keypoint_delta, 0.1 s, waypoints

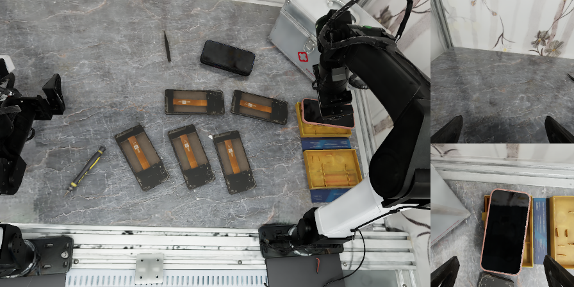R 386 597 361, 46 89 7, 8 3 -100, 93. L -308 609 355, 1 23 97, 99 -10 2, 94. Camera 707, 14 93 35, 99 -15 0

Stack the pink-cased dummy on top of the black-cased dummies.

R514509512527497482500487472 L500500500500499500500499500
